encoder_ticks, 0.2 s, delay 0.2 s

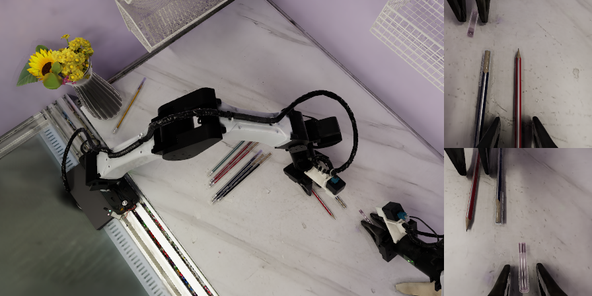R joints -6 139 102 -54 -45 -89, 461 -223 14, 6 70 -71, 99 -11 -2, 28. L joints -32 142 107 -33 39 55, 408 -65 15, -8 -69 -72, -100 9 2, 30. Camera 139 -3 779, 19 23 -96, 77 -64 0
1983,3625,3212,1438,1540,1036,28,1689,3661,3268,1677,2490,2675,30

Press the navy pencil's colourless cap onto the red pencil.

1983,3625,3211,1439,1540,1036,0,1689,3661,3268,1677,2490,2675,0
